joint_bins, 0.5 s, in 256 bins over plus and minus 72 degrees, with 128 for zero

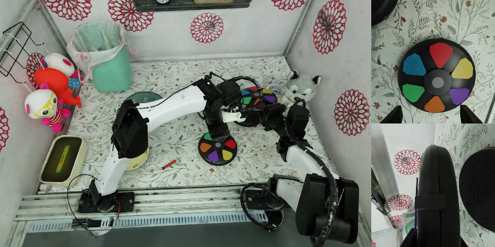R joints -11 56 15 20 -27 83, 317 -289 154, 92 28 -28, -27 -6 -96, 33. L joints -59 126 116 -68 7 18, 226 -114 119, 1 -23 -97, -98 -20 4, 64. Camera -198 -1 832, 55 1 -84, -1 -100 -2

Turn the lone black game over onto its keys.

128 128 128 128 128 128 0 125 130 129 127 127 131 179
